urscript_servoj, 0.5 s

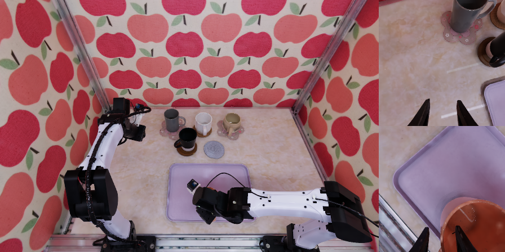R joints 76 88 56 -32 13 25, 125 27 98, 32 35 -88, 74 -67 1, 34. L joints 3 93 82 -50 10 16, 404 295 192, 48 -15 -86, -28 -96 2, 35. Camera -128 77 882, 64 0 -77, 0 -100 0
servoj([1.3204, 1.5367, 0.9698, -0.5575, 0.2289, 0.4313]) # right
rq_move(161) # right
servoj([0.0571, 1.6183, 1.4265, -0.8672, 0.1781, 0.2713]) # left
rq_move(161) # left

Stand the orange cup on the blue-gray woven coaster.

rq_move(159) # right
servoj([0.0604, 1.6417, 1.4142, -0.8659, 0.1571, 0.2772]) # left
